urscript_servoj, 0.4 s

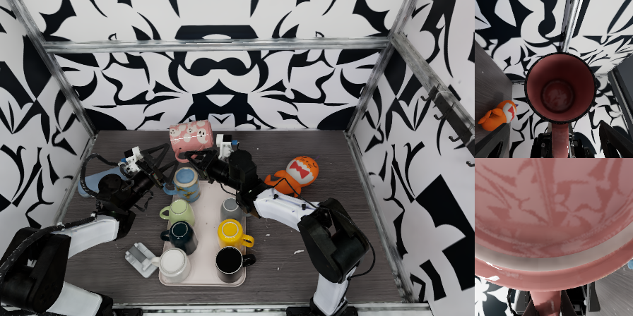R joints 38 102 64 38 -23 79, 386 71 272, 50 87 1, 16 -8 -98, 15. L joints -13 87 35 63 26 -93, 397 131 261, 75 -64 15, -13 8 99, 94. Camera -118 -64 897, 62 -1 -78, -1 -100 0
servoj([0.6582, 1.7822, 1.1184, 0.6618, -0.3935, 1.3865]) # right
rq_move(213) # right
servoj([-0.2328, 1.5188, 0.6151, 1.0976, 0.4487, -1.6246]) # left
rq_move(0) # left

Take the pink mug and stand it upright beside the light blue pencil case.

servoj([0.6581, 1.7832, 1.1168, 0.6589, -0.3913, 1.3891]) # right
rq_move(255) # right
servoj([-0.3045, 1.6410, 0.7456, 1.0992, 0.3457, -1.5903]) # left
